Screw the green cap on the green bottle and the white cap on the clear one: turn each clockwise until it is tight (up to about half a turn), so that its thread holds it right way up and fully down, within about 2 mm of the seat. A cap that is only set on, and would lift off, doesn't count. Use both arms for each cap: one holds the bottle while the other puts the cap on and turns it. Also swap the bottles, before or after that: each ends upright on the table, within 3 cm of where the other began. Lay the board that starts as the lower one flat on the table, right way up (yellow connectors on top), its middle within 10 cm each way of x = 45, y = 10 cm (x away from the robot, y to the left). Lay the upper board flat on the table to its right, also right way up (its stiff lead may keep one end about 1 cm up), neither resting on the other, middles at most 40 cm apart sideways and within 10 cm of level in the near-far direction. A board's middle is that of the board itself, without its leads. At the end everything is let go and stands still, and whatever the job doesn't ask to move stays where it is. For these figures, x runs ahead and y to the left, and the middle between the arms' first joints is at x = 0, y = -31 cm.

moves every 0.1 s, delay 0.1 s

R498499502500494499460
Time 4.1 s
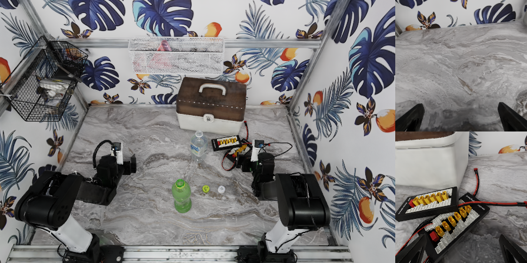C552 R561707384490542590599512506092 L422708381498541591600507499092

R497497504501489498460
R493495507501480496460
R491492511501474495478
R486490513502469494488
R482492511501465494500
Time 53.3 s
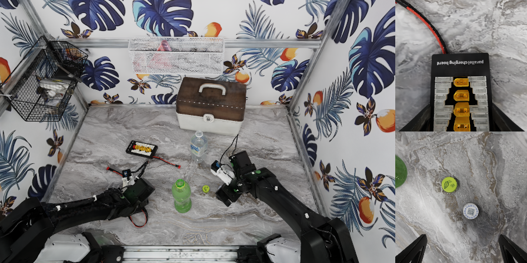C552 R532705340468591527566501575091 L438720339483583554596502527068

L500493499
L500487499
L501481499
L502475499
L504469500
L505467499503500498490
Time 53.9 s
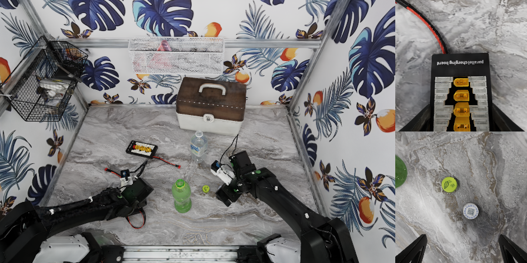C552 R532705340468591527566501575091 L437717337482584552596504527068

L504469497503499499490
L503477497
L502484500
L502487503503498499490
L503487505504499499490
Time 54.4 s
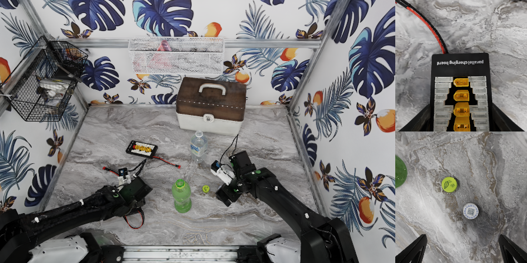C552 R532705340468591527566501575091 L437712335483584551596504527068

L504487506504499498490
L505486506504499498490
L505487506504499498490
L503491505503499499490
L500496502
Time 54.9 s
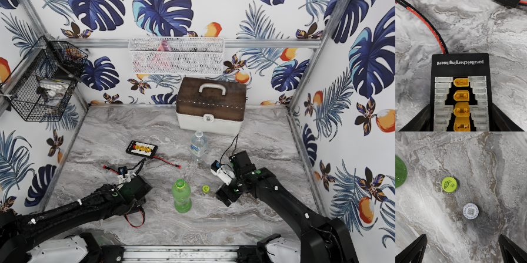C552 R532705340468591527566501575091 L438709336484584552596501527068

L498499501
hold
hold
hold
hold
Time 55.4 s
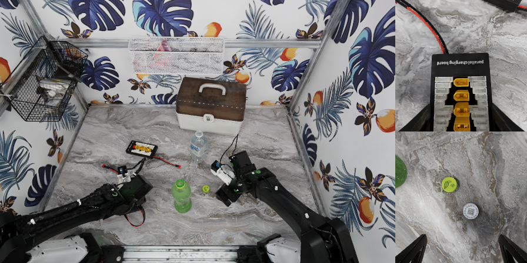C552 R532705340468591527566501575091 L438709336483583553596501528068

L492500511
L483501522500499500490
L476501532
L477502536500501499490
L482504536499504499490
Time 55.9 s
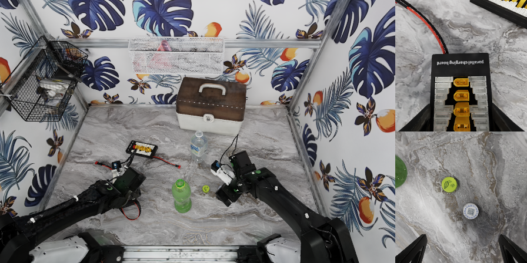C552 R532705340468591527566501575091 L430708343479582553594502534068

L485505537499505498490
L486503540499506498490
L485501543501506497490
L492500534501506497490
L492501534502506496490
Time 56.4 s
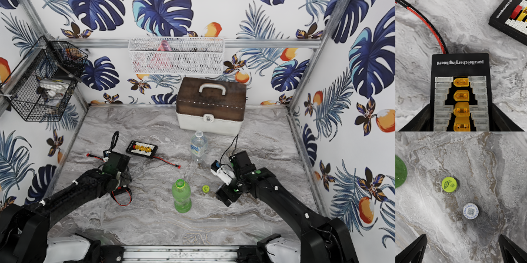C552 R532705340468591527566501575091 L419709355475583550592505538068

L489501536501506496490
L483502542501504496490
L488501535502504497490
L490501535503505497490
L487502536502504497490
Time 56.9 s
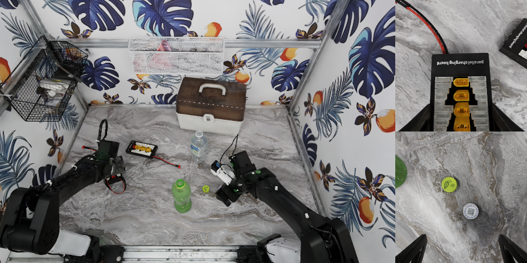C552 R532705340468591527566501575091 L411710366475583549592505538068

L480502542502503497490
L486502535502503497490
L487503535503504497490
L488506533502504497490
L485507535502503497490
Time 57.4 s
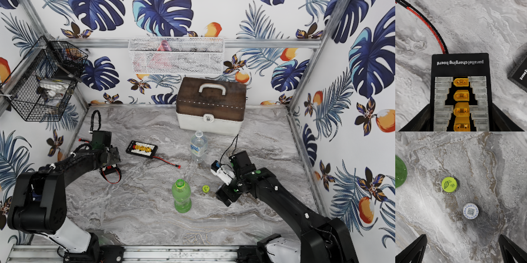C552 R532705340468591527566501575091 L403710378474584548592505540068

L491506526503503497490
L496508521503504497490
L498511518503504496490
L496514519503503496490
L497511516503503497490
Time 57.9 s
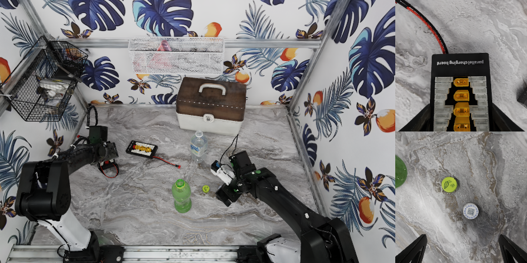C552 R532705340468591527566501575091 L398713384474584548591505540068

L500510514503503497490
L503508513504504497490
L503510512504504497490
L503512510503503497490
L503511508502503497490
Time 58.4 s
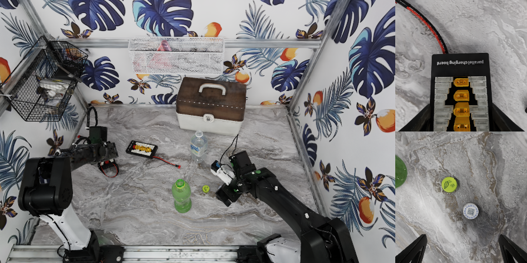C552 R532705340468591527566501575091 L397716386474584549592505540068

L503513506502503497490
L503514505502503497490
L503513504502503497490
L503514502501503497490
L503513500500503497490
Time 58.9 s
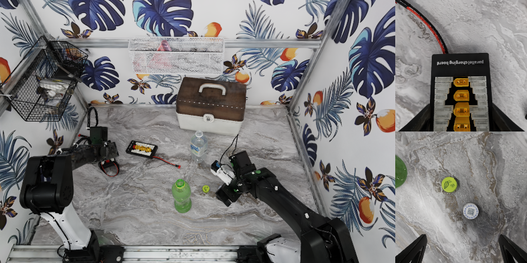C552 R532705340468591527566501575091 L397716388474582550592504540068

L503513500500503497490
L503513500499503497490
L503513500499503497490
L503512499499502497490
L502507499
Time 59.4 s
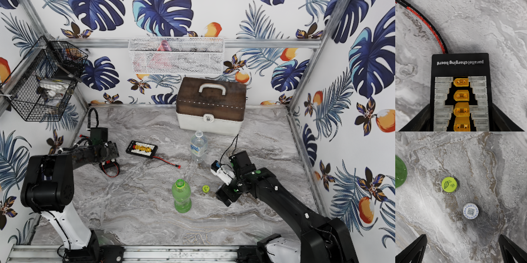C552 R532705340468591527566501575091 L397719388476583550592503539068

L501501501
hold
hold
L500502500
L500504500
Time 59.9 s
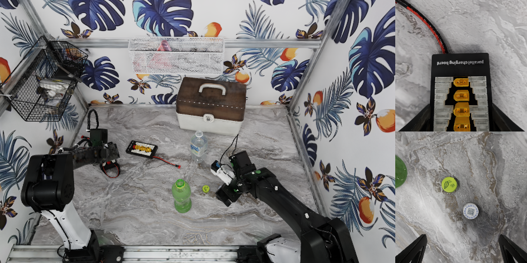C552 R532705340468591527566501575091 L398720388478583551593501538068

L500503500500500500520
L500503499500500500520
L500503498499500500518
L500504496
L500504495
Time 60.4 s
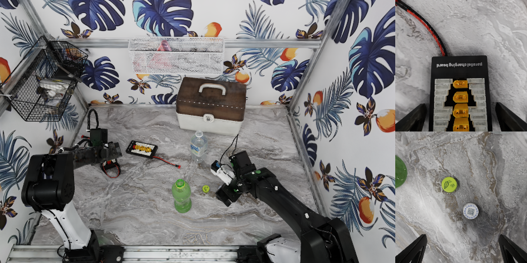C552 R532705340468591527566501575091 L398720389478582552593501538086

L500504495
L500497495
L500490495
L501480494
L502469496
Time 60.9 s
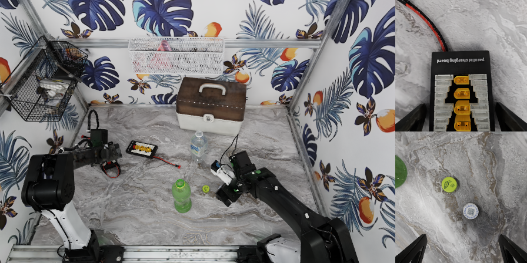C552 R532705340468591527566501575091 L398721387478584550593502538086

L502461499
L501456503504500501500
L501465504504500500500
L502476503
L502483502
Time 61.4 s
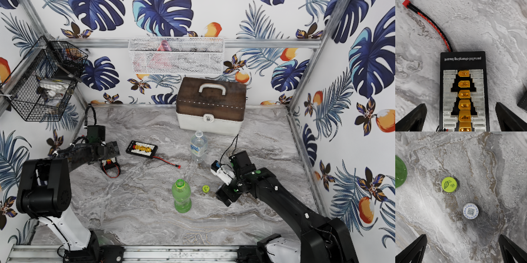C552 R532705340468591527566501575091 L398714386478584549593502538086

L501484503
L501483505503500500500
L501482505504500500500
L501483506504500500500
L501487505504500500500
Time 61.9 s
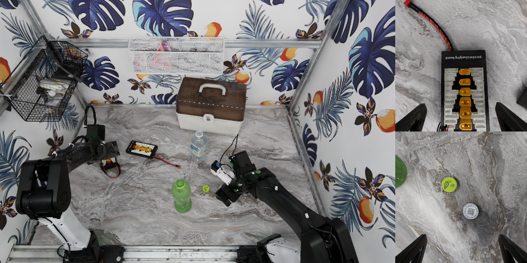C552 R532705340468591527566501575091 L398712385478585549593502538086

L501493503
hold
hold
hold
L509499498503504500505
L517497497506507499505
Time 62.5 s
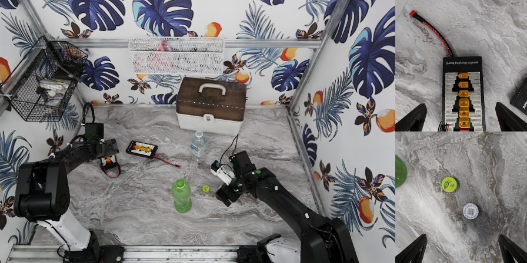C552 R532705340468591527566501575091 L398709386478583551593501538087

L528494494510512498500
L539494494513517498500
L547492496516519497500
L551490499519520496500
L556488502520520496500
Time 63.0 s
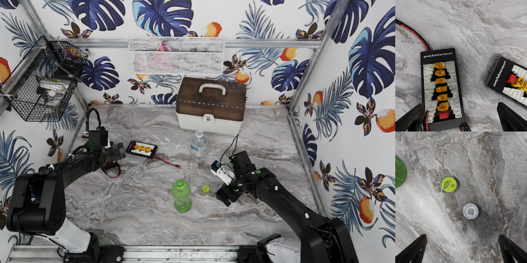C552 R532705340468591527566501575091 L410707383490577563597494522090

L559486503522520495500
L563484504522520496500
L565483503523520496500
L566481501523521497500
L565480498523522497500
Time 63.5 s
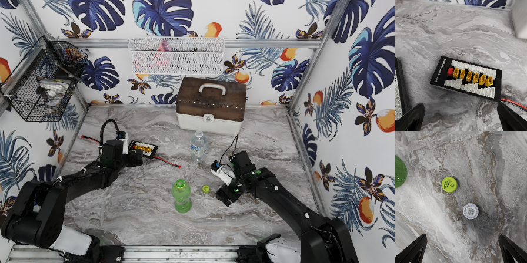C552 R532705340468591527566501575091 L435704382513561578599487494090

L564480496522523498500
L564481494522523499500
L565486493521523499500
L565491491520522499500
L565493492520520497500
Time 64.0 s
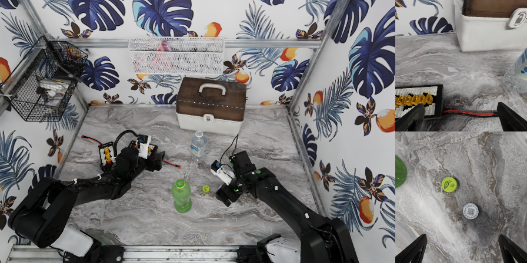C552 R532705340468591527566501575091 L461696379539540583592490462090

L566491493521519495500
L565488495523516493500
L565482499524514491500
L558477502524511489500
L548477502522509489500
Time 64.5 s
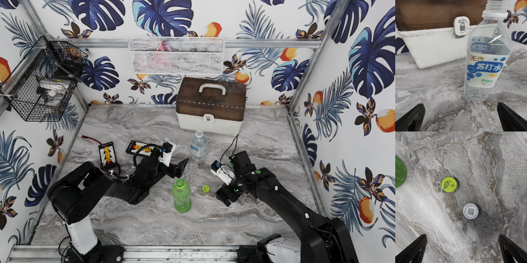C552 R532705340468591527566501575091 L488697376560522577579496439090

L527482502516505492500
L512488501510502495500
L503493500506500497500
L501498500504500499500
hold
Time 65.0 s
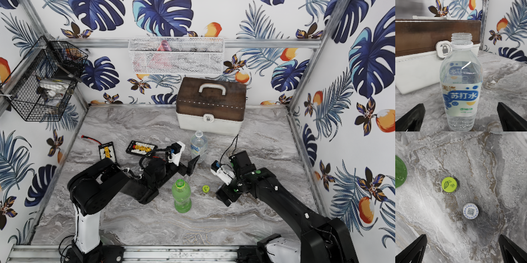C552 R532705340468591527566501575091 L497692377566506575575498434090

L501503499
L501505499
L501506499
L501503499
hold
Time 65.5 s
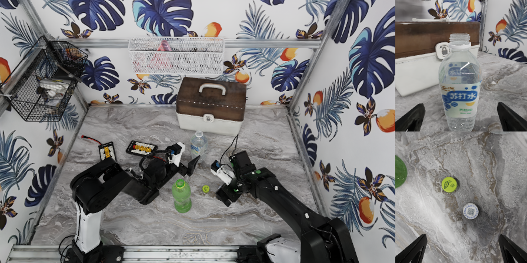C552 R532705340468591527566501575091 L498692377566504575575500434090

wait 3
L504504505
L508508510
L513511516
L514512517
L511509514
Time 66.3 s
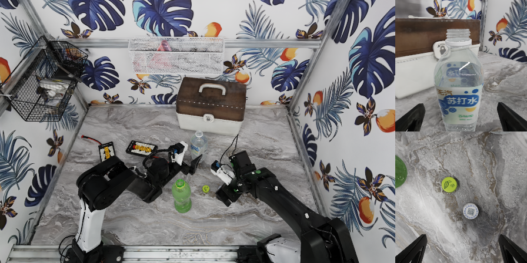C552 R532705340468591527566501575091 L501694380566504575575500434090

L509507512
L508507510
L507508510
L506510509
L504511507497500502500
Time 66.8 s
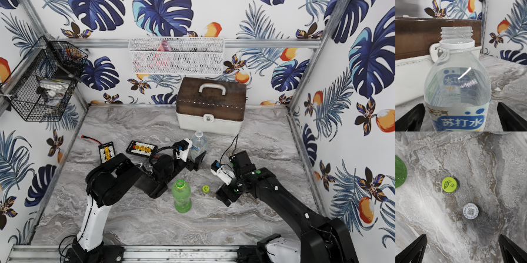C552 R532705340468591527566501575091 L505695384566501575575500434090

L504510506497500502500
L504510507497500502500
L505509508
L503510506497500502500
L501510503497500502500
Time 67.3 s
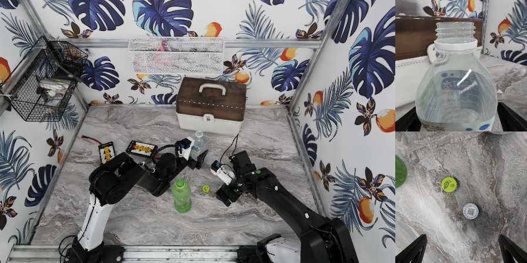C552 R532705340468591527566501575091 L507695387566501575575500434090

L500510502497500502500
L499509502497500502500
L499509502498500502500
L499508502
L500507502
L500504501
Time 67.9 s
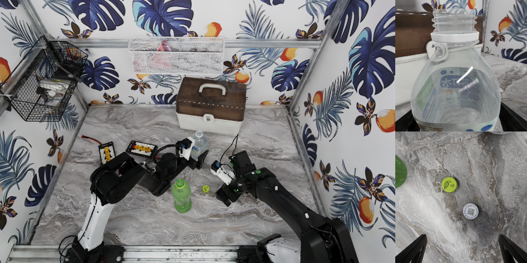C552 R532705340468591527566501575091 L507697387566503575575500434090

hold
hold
hold
hold
L500499499500500500460
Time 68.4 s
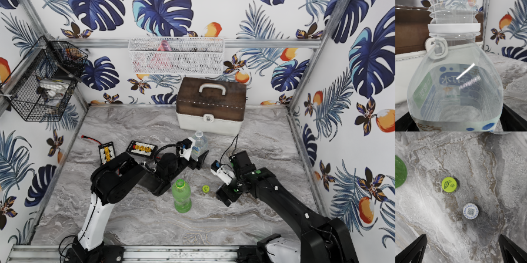C552 R532705340468591527566501575091 L507698387566504575575500434090

L500499500500500500460
L500499500500500500460
L500499500500500499460
L500499500500500499460
L500499500500500499460
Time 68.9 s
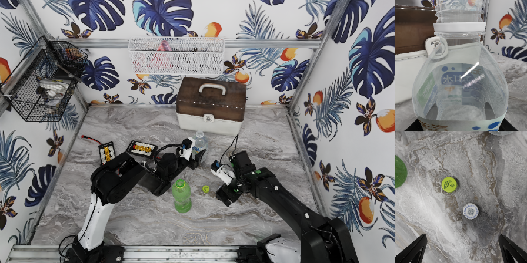C552 R532705340468591527566501575091 L507698387566504575575500434060

L500495500
L500491500
L500485500
L500479500
L500475500
L500471500
L500472500
L500475500502500498490
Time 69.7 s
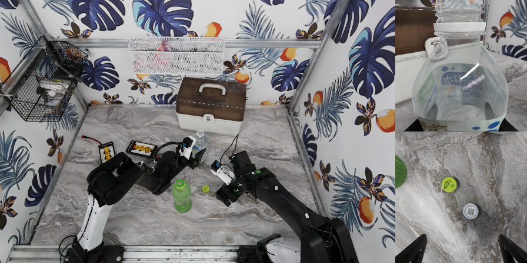C552 R532705340468591527566501575091 L507696387566507575575500434060

L500478500502500497490
L500479500503500497490
L500477500503500497490
L500477500503500496490
L500478500503500496490
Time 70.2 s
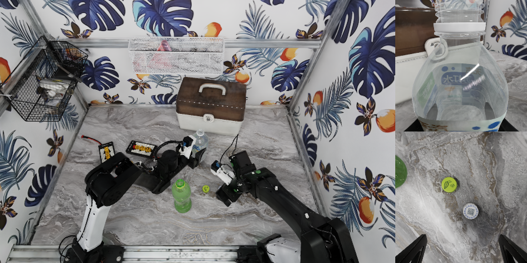C552 R532705340468591527566501575091 L507695387566508575575500434060

L500485500503500497490
L500494500
hold
hold
hold
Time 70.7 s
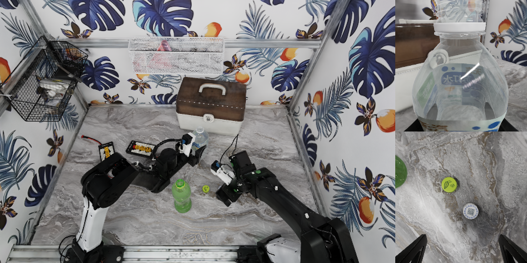C552 R532705340468591527566501575091 L507691387566505575575500434060

hold
hold
L500502500
L500503500
L500503500
